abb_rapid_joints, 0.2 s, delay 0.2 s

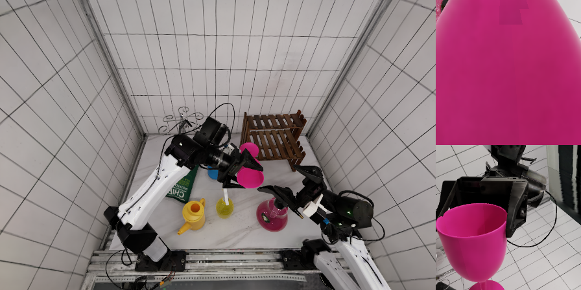R joints 7 32 30 39 -57 -36, 156 -140 416, 32 89 32, 25 -40 88, 93. L joints -43 91 114 -70 51 -69, 169 -28 411, -23 -86 -46, 21 -50 84, 80. Camera -117 84 894, 65 -2 -76, -1 -100 2
T_ROB_R: MoveAbsJ [7.4,32.3,30.1,38.6,-57.3,-36.3], vmax, fine, tool0;
T_ROB_R: g_MoveTo 92.8;
T_ROB_L: MoveAbsJ [-42.9,90.9,113.6,-70.1,51.5,-68.5], vmax, fine, tool0;
T_ROB_L: g_MoveTo 79.6;

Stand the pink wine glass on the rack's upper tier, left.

T_ROB_R: MoveAbsJ [7.3,32.9,29.6,39.2,-57.5,-35.5], vmax, fine, tool0;
T_ROB_L: MoveAbsJ [-48.3,93.3,113.7,-57.2,54.5,-81.6], vmax, fine, tool0;
T_ROB_L: g_MoveTo 38.3;
